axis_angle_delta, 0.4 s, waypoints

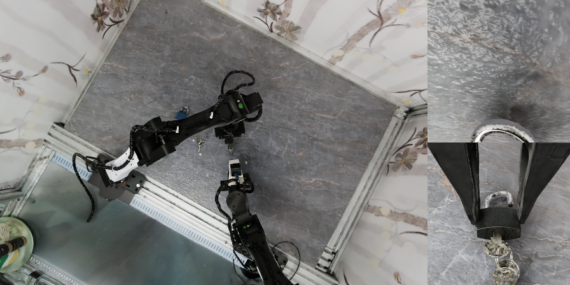R 242 -47 70, 70 51 -50, 59 -81 1, 0. L 320 7 35, -32 -22 -92, 59 -81 -1, 31. Camera 234 31 920, 5 2 -100, 48 -87 1

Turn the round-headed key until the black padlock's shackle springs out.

right position: 0.0 0.0 0.0; rotation: -0.67 -0.02 -0.74 0.1
left position: -0.4 -0.4 0.3; rotation: -0.61 0.79 -0.06 1.2; gripper: 1.9
